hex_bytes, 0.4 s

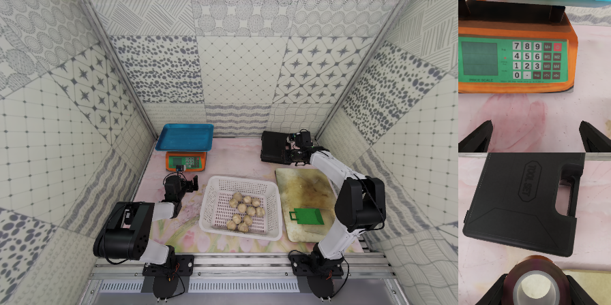R 330 676 524, -1 82 57, 100 -1 4, 57. L -222 737 426, 7 47 88, 100 -5 -5, 93. Camera 799, 0 77 63, 100 0 0

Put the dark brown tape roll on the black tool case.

AF17A6AA38388307BF73A800800800800800800000
